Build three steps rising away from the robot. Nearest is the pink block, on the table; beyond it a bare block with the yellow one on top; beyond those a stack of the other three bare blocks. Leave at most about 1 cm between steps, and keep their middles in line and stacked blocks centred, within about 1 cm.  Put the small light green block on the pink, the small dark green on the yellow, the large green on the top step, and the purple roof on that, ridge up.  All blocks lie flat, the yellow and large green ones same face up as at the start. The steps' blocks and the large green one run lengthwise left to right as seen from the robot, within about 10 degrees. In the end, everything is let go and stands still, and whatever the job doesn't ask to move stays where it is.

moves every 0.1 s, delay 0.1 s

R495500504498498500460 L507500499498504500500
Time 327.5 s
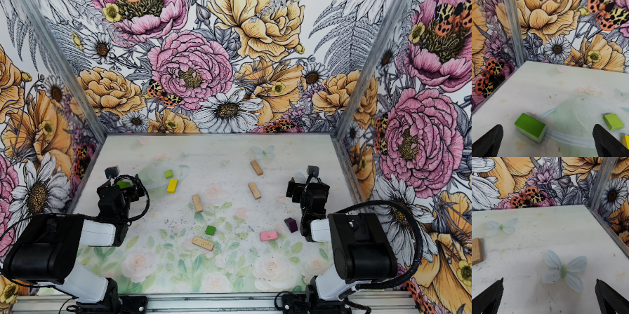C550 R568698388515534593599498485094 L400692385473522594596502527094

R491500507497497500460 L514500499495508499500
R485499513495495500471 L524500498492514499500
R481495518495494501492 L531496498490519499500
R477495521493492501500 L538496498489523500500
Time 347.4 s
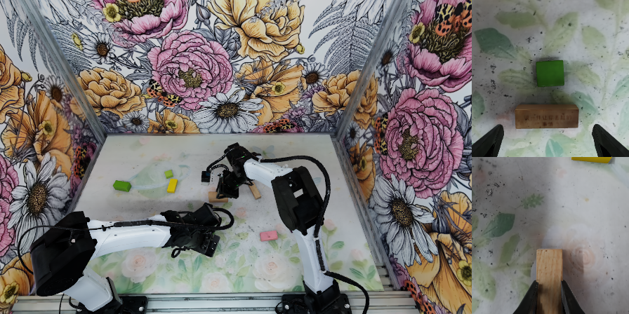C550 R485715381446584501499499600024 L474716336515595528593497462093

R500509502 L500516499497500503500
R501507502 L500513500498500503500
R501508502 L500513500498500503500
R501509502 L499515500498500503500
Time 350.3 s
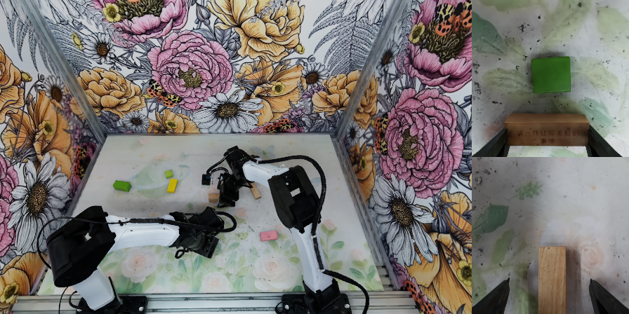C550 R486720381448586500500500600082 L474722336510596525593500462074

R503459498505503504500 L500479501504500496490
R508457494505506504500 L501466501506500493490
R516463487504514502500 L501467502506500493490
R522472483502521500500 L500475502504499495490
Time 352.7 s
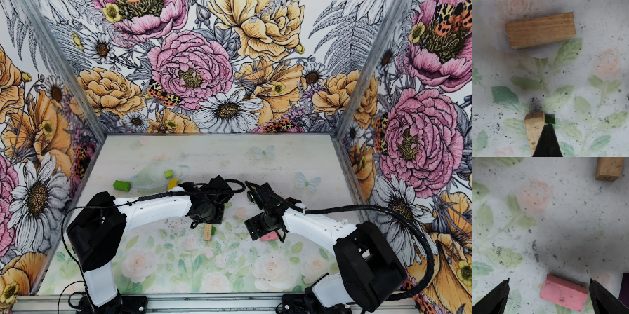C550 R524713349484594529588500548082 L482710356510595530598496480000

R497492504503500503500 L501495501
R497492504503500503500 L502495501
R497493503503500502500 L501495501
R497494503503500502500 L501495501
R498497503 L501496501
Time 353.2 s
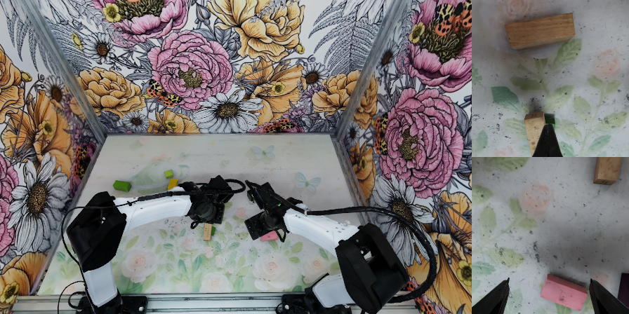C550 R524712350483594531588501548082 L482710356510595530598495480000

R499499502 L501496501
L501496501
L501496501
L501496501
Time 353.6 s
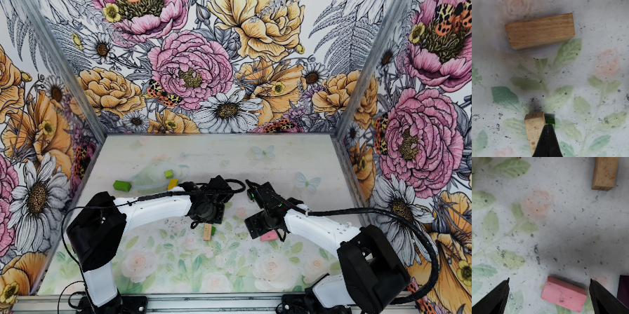C550 R523711350482593532588501548082 L482710356511595530598495480000

L501497501
L501498501
hold
hold
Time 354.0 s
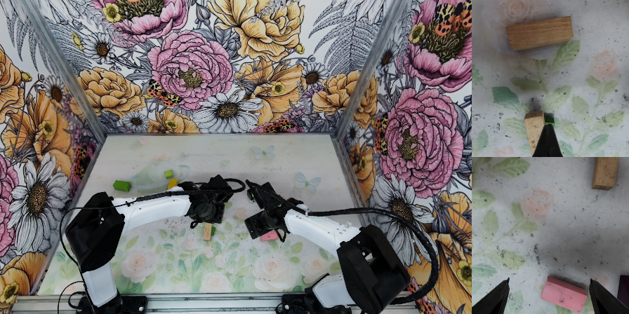C550 R523711350482593532588501548082 L482709357511595530598495480000

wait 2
R500500500500500500511 L496500504500495500540
R499500500500500500511 L491499508500489500540
R498500500500499500507 L484497514499482501540
R496500500500498500500 L477497519499475502535
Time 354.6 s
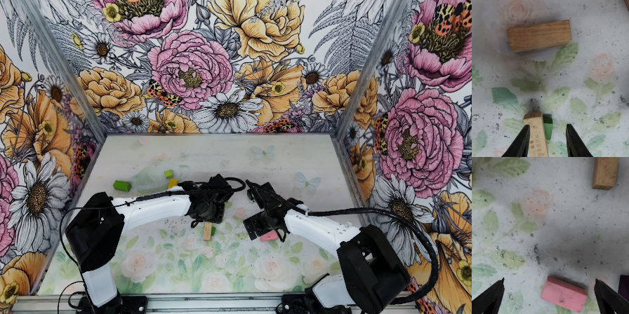C550 R523711350482593532588501548092 L483708357512594531598493483042

R494500500500497499500 L470499522498471503528
R492500500499495499500 L466504520497469504512
R490500500499493499500 L465509518495468505500
R488499501499492499500 L464512517494468506500
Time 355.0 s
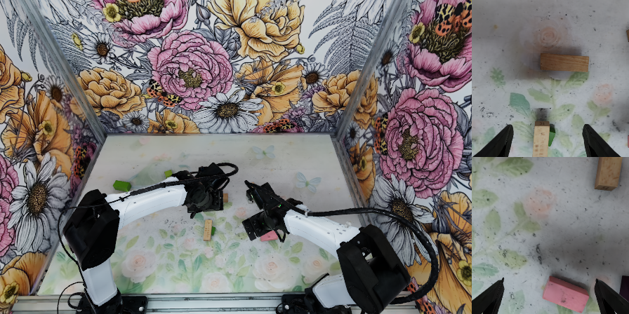C550 R523712350481593532587501549093 L477703365507593535599490507073

R483498501500489499500 L465512517494467506500
R478496502500487499500 L464512516494467506500
R474496502500484499500 L464511515494467506500
R471496502499482499500 L463512514493468506500
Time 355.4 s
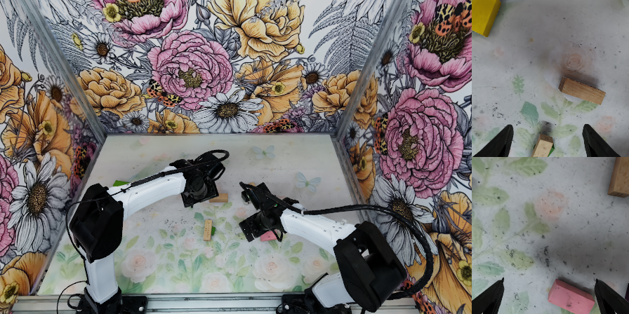C550 R519712349480593530583500556093 L471701373498594534593489536073

R469496500499480498500 L463512513493468506500
R468496499499478498500 L463513512492468506500
R466497497498476497500 L463513511492468506500
R465497496498475497500 L463514511492468506500
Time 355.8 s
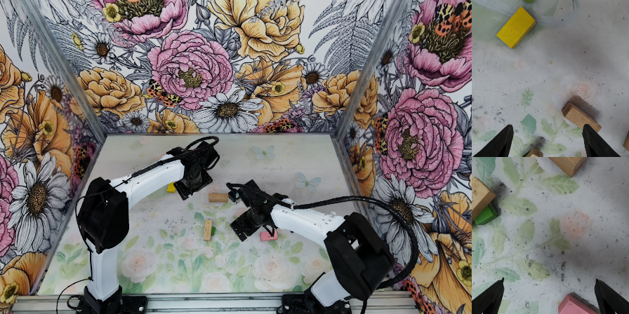C550 R510710350475593527572499569093 L464699380490595530578489562073

R463498495498473496500 L462515510492468506500
R461498494498471496500 L462515509491468506500
R460499494498470496500 L463516508491468506500
R459500493498469496500 L463517507490468505500
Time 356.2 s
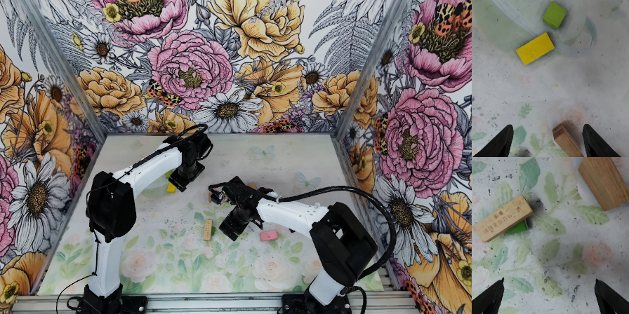C550 R498709350471594520553498584093 L456698388484596524556489582073

R473501493498477497500 L471518499490476506500
R476503492498478497500 L473520496490479506500
R479505492498479496500 L476521493490481506500
R475505493498479496500 L477520496490482505500
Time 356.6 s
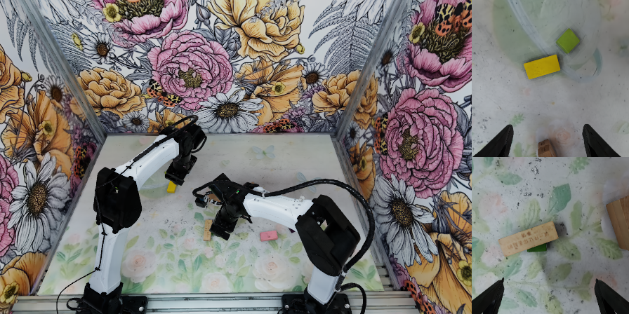C550 R489709350469594514534497594093 L450698393480596519536490593073

R480504493498483497500 L479520495491485505500
R485505492498485497500 L481521493490487505500
R489507493497487497500 L484522490490489505500
R488508494497488497500 L486522491490490505500
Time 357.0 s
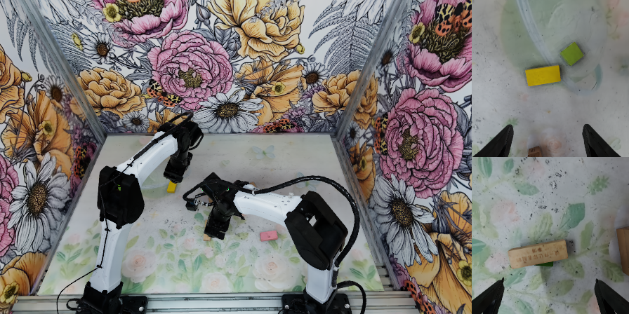C550 R483709350469594511520495598093 L447699395478596515524490597073

R488509494497488498500 L485522490490491505500
R489508493497489498500 L485522491491491504500
R489507493498489498500 L485521491491491504500
R488507494498489498500 L486521491491491504500
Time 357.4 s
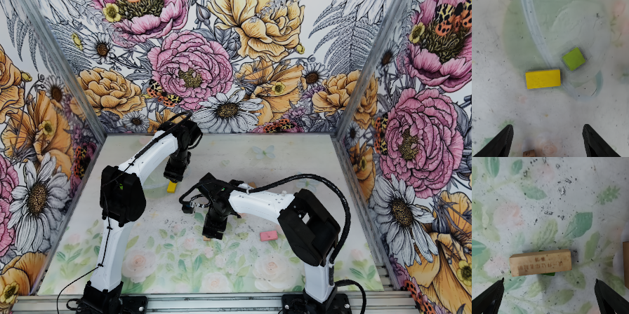C550 R480711349469595508512495599093 L445700396477596513517491598073

R490506494498491498500 L487521491490493504500
R493505494497493498500 L489521489490494504500
R496504494497495498500 L490521487490496504500
R497504494497496498500 L491520487490497504500
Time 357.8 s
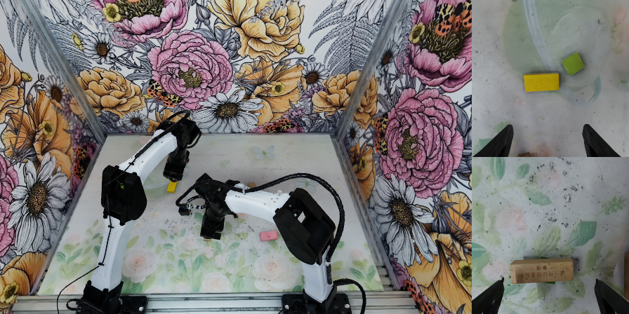C550 R478712349469595507507495600093 L444700397476596512513491599073

R497504494497496498500 L491520487490497504500
R497504494497496498500 L491520487490497504500
R498504495497497499500 L492517489492497503500
R500502496498498499500 L494511492495498502500
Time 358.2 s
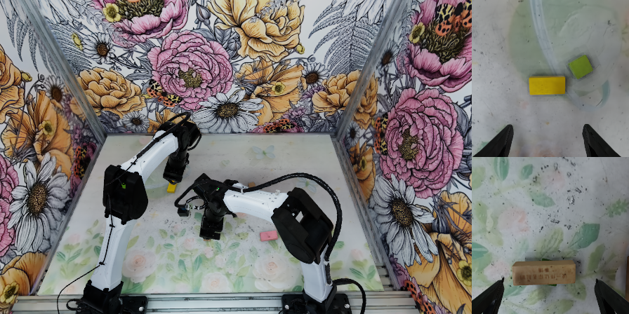C550 R477712349470595505504496600093 L443703396474596507511496599073

R501501498 L497504495497499501500
L498502495
L499502496
L500502498
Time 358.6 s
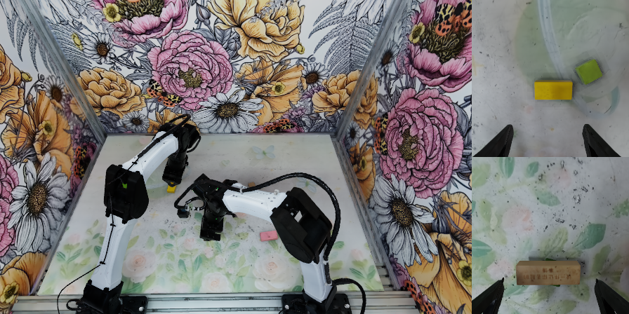C550 R478713348470595503503497600093 L442705395473596504510499599073

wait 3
R499505500499501499500
R499509500
R500511500
R500510499499501499500
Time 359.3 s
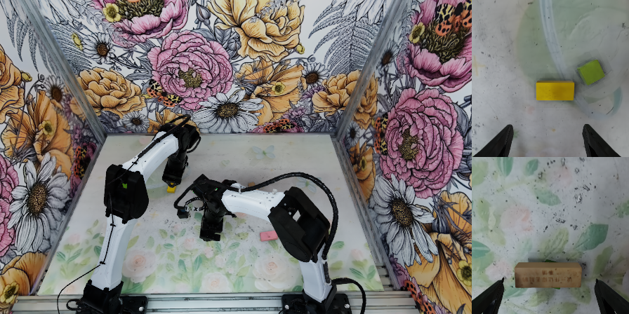C550 R478714348472596502503498600093 L442705394473596503510499599073

R500509500
R500511500499501499500
R500511499
R500511499
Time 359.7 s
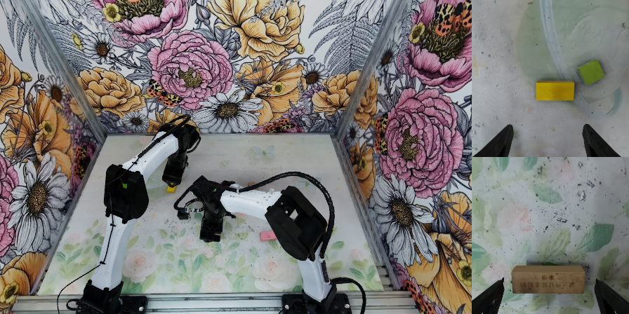C550 R478717348473596501503499600093 L442705394473596503510499599073

R499507500
R500506500
R501505499
R501504499
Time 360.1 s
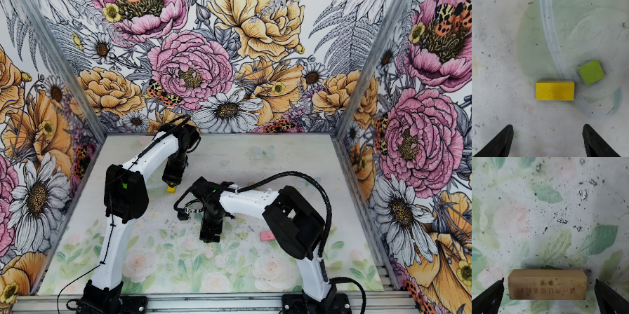C550 R477718348473596501503499600093 L442705394473596503510499599073

R502505498
R502505498
R502505498
R502503498
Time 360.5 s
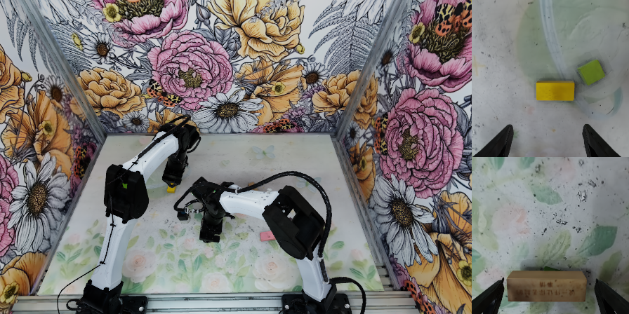C550 R477718348472596502503499600093 L442705394473596503510500599073

R501502499
hold
hold
hold
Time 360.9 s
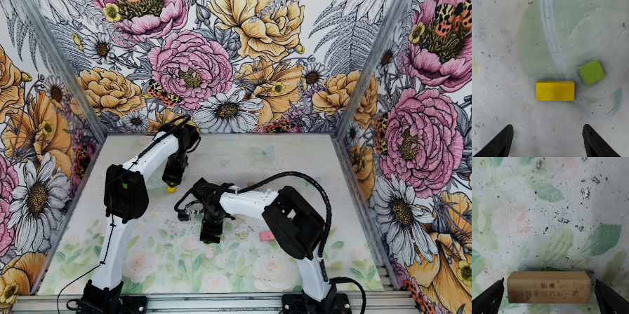C550 R477719348473596501503499600093 L442705394473596503510500599073

R500500500500500499460 L499500501
R500500500500500499460 L498500502
R500499500500500499460 L497500502
R500499501500500499460 L497500503
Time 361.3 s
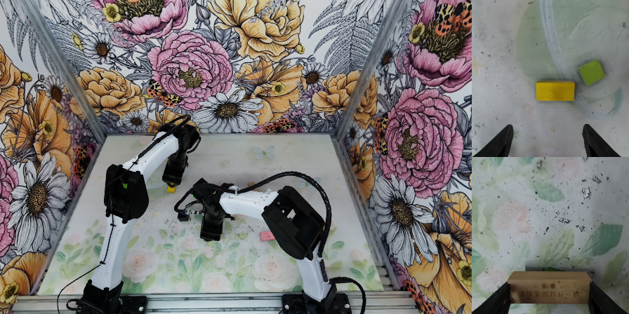C550 R477719347473596501503500600074 L442705394473596503510500599073

R500496501500500500460 L496500504
R500492501501500500460 L495501504
R500479501502500502490 L495500505502500500500
R500465501504500505490 L495500505
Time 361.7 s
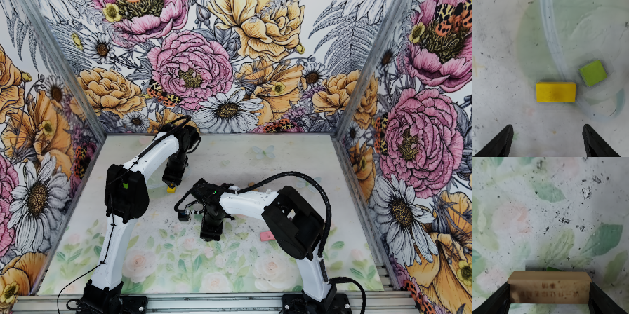C550 R477719347473596501503500600074 L442706394473596502510500599073

R501463506504503505490 L495500505
R501463513504506505490 L495498507503500499500
R502470518503514504490 L495497508504500499500
R503477521502521503490 L495497507504500499500
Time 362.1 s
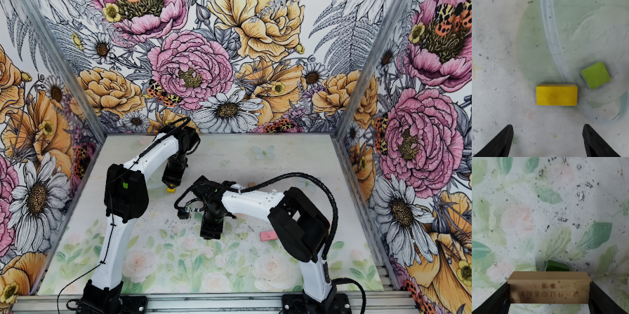C550 R478714347471596503505499600074 L441708394472596502510501599073

R506480523502527503490 L495497507503500499500
R506480524502530503490 L496495507504500499500
R505479526503531503490 L496494508504500499500
R504478528504532504490 L496496508504500499500
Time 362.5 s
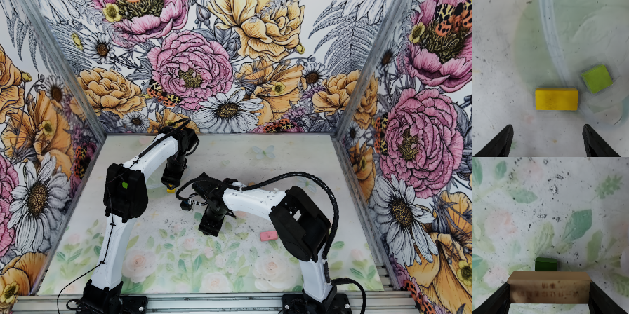C550 R479713351474596507528501596074 L440709394472596502510501599073

R504479529504532504490 L496496508504500499500
R505481528504533504490 L496498507504500499500
R505482529504533504490 L496498507504500499500
R505484529503533504490 L496498507504500499500
